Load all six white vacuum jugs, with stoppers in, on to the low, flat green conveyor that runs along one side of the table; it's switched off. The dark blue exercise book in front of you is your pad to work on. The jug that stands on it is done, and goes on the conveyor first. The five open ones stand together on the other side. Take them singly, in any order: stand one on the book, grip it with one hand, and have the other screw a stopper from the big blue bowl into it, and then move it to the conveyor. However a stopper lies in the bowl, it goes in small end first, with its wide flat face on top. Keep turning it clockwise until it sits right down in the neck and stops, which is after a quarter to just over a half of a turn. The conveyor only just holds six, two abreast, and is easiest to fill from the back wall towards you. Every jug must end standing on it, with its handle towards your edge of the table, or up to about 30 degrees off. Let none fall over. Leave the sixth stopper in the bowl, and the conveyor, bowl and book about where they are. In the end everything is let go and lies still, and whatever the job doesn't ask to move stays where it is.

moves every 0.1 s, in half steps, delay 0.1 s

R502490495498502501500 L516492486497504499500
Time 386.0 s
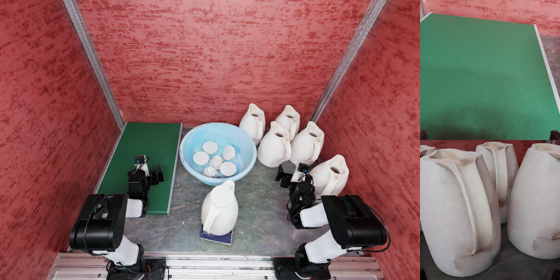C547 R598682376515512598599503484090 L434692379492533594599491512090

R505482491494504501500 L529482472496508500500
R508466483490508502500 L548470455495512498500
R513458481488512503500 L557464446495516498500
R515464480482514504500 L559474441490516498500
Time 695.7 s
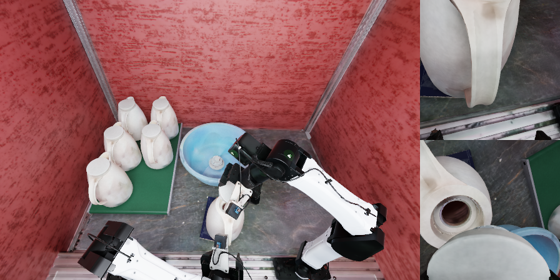C547 R521645322466593514415463537077 L519675287530561574595478480068

R512518488503498477490 L502498504511496504500
R512516488503498477490 L498492505511496504500
R509514491501498482490 L496490506511498504500
R508510494497500488490 L496490506511498504500
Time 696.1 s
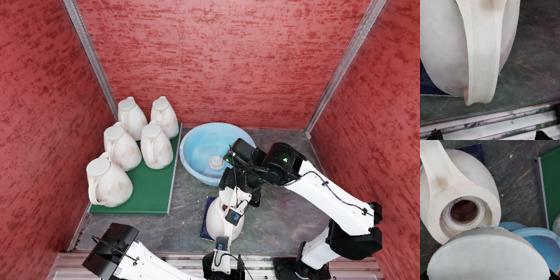C547 R521646321473595517411469533077 L519676286529561574596478481068

R507510497496502491490 L496492506511498504500
R507508497494502492490 L496494506510498502500
R505508496494502492490 L498494505507498501500
R505508496493502494490 L497496503
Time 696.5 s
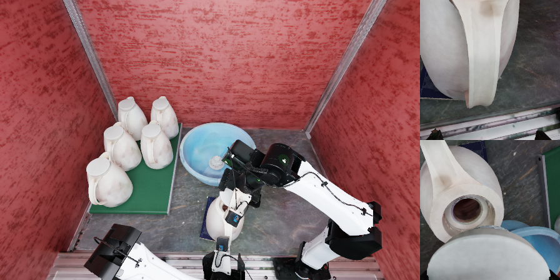C547 R522646321475595517411470533077 L519675287527558577596480481068

R503508497493502494490
R503506497
R500502496
R500500496
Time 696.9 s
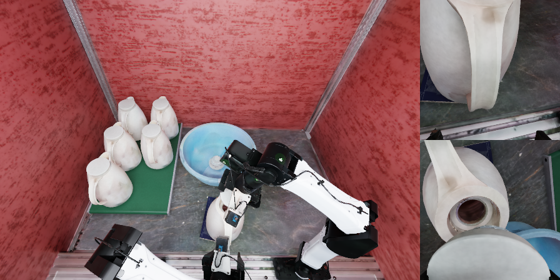C547 R522647321478596516410473535077 L519674287527557578596480481068

hold
hold
hold
hold
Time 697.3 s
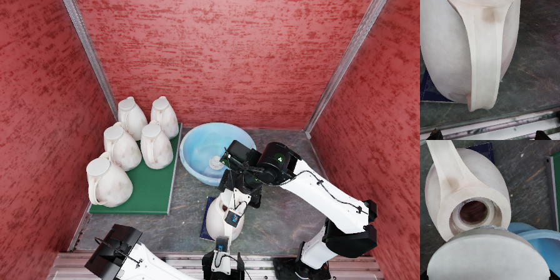C547 R522647320478596515410474535077 L519674287527557578596480481068

hold
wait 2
L502512505500498504500
L502524510502496510500
L503542523505492515500
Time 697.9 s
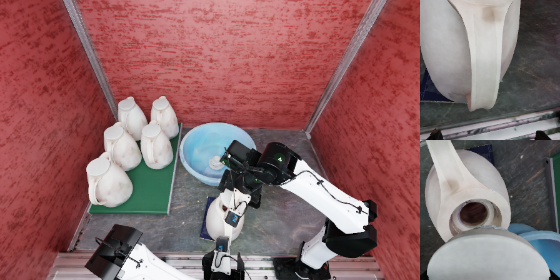C547 R522647320477596514410474535077 L519676287526557578597482481068

L505552531506488519500
L503542531505488515500
L502534530503488512500
L502524525501490508500
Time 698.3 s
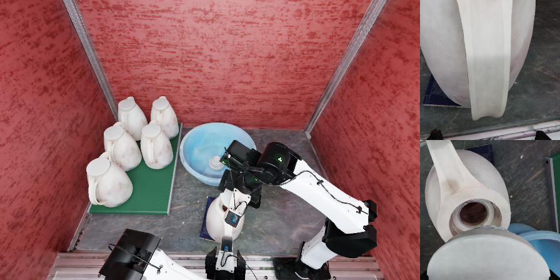C547 R522647320477596514410474535077 L519683291516556581599493486068

L503522527501490508500
L502520523501490506500
L501516522501492506500
L502512519500492504500
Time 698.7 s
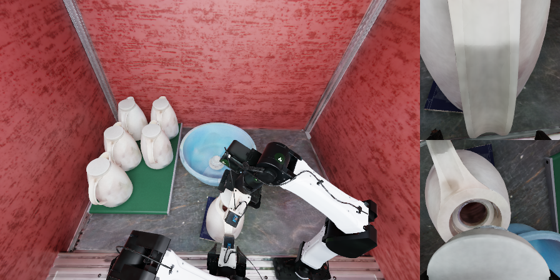C547 R522647320477596514410474535077 L520686294510556583599497490068

L500512520500492504500
L500512520500492504500
L498510514500494504500
L498508514
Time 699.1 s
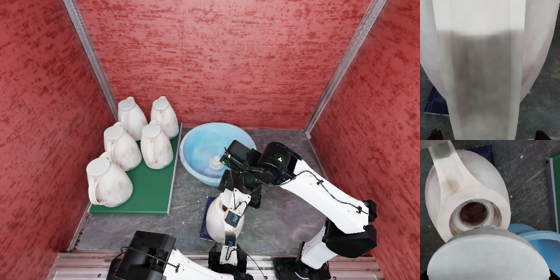C547 R522647320477596514410474535077 L520688296507555583600499493068

L498506514499496503500
L497506512
L496506511
L497506508
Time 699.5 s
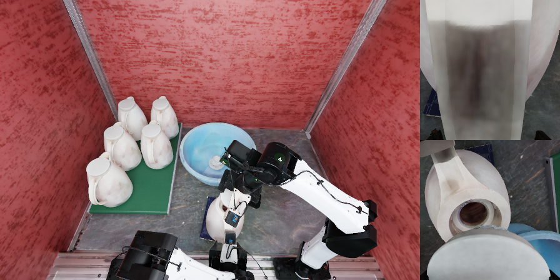C547 R522647320477596514410474535077 L520688297506555583600498494068

L496506506
L496506506499498503460
L496506506500498504460
L496504506500498504460
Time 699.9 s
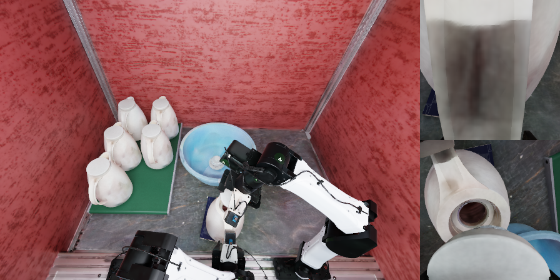C547 R522647320477596514410474535077 L520688298506555583600498495029

L497504503499498503471
L498502501499500503477
L498502501499500503477
L498502501499500503477
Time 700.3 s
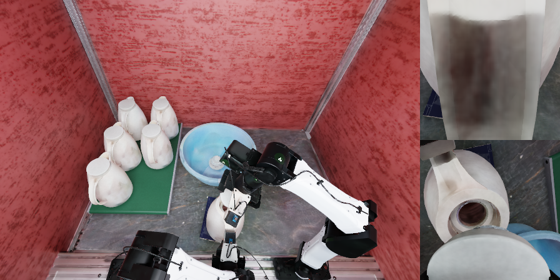C547 R522647320477596514410474535077 L520689298505555583600499495023

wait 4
R500508500
R501514502498500496490
R501530502495500489490
R501548502490500483490
R501564502488500479490
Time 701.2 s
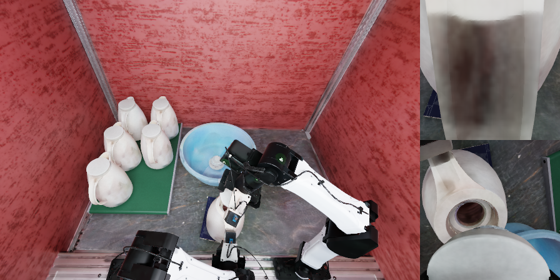C547 R522647320477596515410473535077 L520689298505555583600499495023

R499576503486500473490
R497574503486498473490
R497566503488498477490
R501552502489500481490
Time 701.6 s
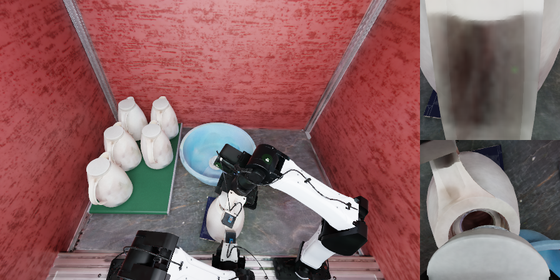C547 R521654321485598510408483536077 L520689298505555583600499495023

R503548501490500483490
R503544501491500484490
R504544498491500484490
R504544498490498483490
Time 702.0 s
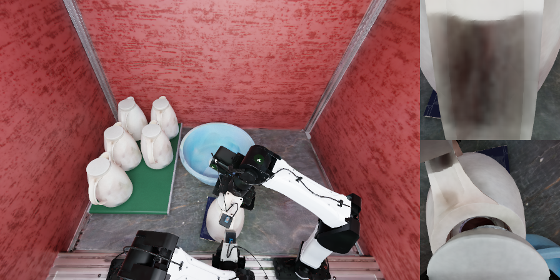C547 R521657321488599508408486536077 L520689298505555583600499495023

R504544498490498483490
R502542499491498484490
R500542500491498484490
R495542504491500480490
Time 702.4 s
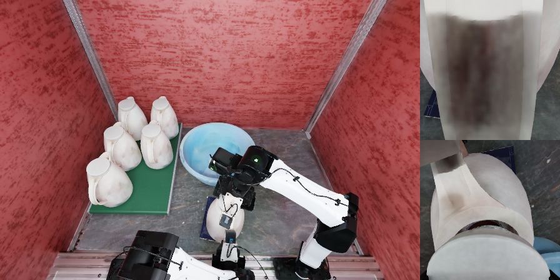C547 R522658320491599506407489536077 L520689298505555583600499495023

R492542508489500474490
R491534509491500480490
R494524507496500486490
R494522507499514492490
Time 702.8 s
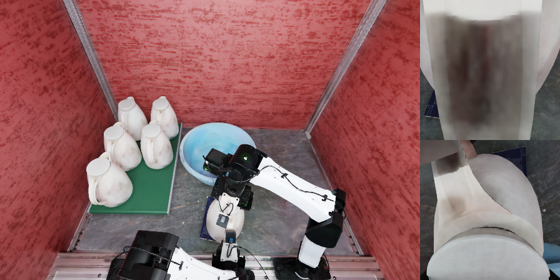C547 R522661321499600503407498537077 L520689298504556583600500495023

R494522507497530493490
R494522507497542493490
R494522507497550493490
R495522509497554493490
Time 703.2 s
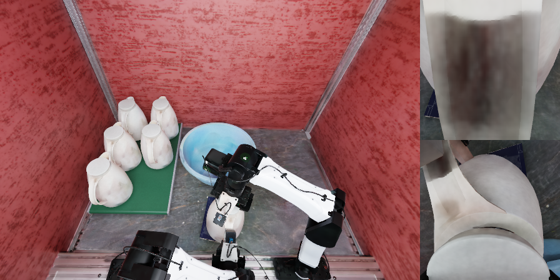C547 R522661321499600502413498550077 L520689298504556583600500495023

R495522509497556493490
R494522507497556493490
R494522507498556495490
R495522509498542495490
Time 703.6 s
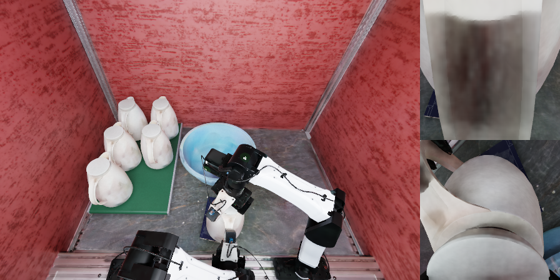C547 R522661320499600501429499570077 L520689298504556583600500495023

R495522509498526495490
R495522509498514495490
R494522507499508494490
R494522507499506494490
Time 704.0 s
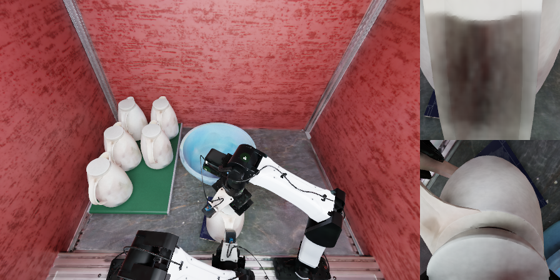C547 R522661320499600501436499577077 L520689298504556583600500495023

R494522507499504494490
R495520509499502494490
R494520507499500494490
R496520506
